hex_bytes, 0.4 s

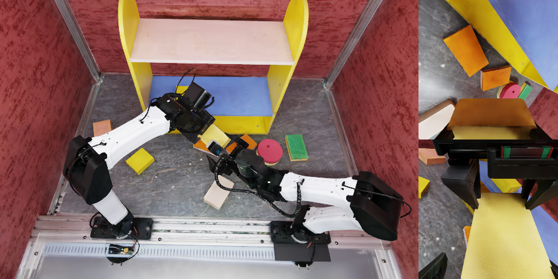R 46 740 429, -55 31 78, 60 -51 62, 90. L -1 727 490, 36 86 35, 63 -50 59, 58. Camera 923, 2 85 53, 100 -2 0

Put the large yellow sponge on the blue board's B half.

80B8088037F780180F00C8008008008008008007D0
